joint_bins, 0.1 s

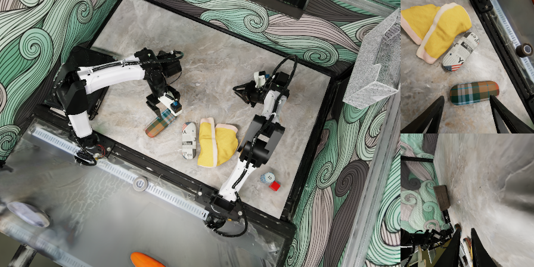R joints -1 131 96 -48 -57 11, 455 -173 69, 10 84 -54, -8 -53 -84, 18. L joints -34 110 89 -73 31 79, 236 37 116, -34 -39 -86, -89 42 17, 75. Camera 6 -217 1010, 22 11 -97, 43 -90 0

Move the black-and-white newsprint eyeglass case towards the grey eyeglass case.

128 128 128 128 128 128 47 120 134 127 134 132 144 207
